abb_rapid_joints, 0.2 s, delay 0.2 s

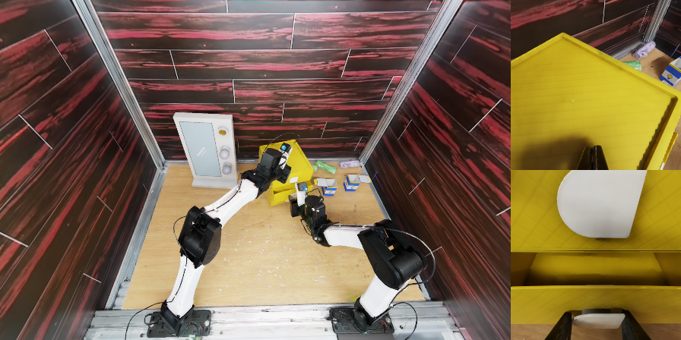R joints 25 102 42 38 10 3, 436 -125 117, 90 24 -37, 26 -97 0, 37. L joints -37 125 112 -15 0 0, 512 -78 232, 71 -53 -47, -60 -80 1, 0. Camera -76 60 882, 66 -2 -75, -2 -100 1
T_ROB_R: MoveAbsJ [25.3,101.6,42.1,38.2,10.0,3.4], vmax, fine, tool0;
T_ROB_R: g_MoveTo 37.0;
T_ROB_L: MoveAbsJ [-36.9,125.2,112.2,-14.8,0.3,-0.4], vmax, fine, tool0;
T_ROB_L: g_MoveTo 0.0;

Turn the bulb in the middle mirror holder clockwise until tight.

T_ROB_R: MoveAbsJ [25.7,100.0,40.4,37.9,10.6,3.7], vmax, fine, tool0;
T_ROB_R: g_MoveTo 28.6;
T_ROB_L: MoveAbsJ [-37.0,126.0,112.1,-16.6,-0.4,-0.3], vmax, fine, tool0;
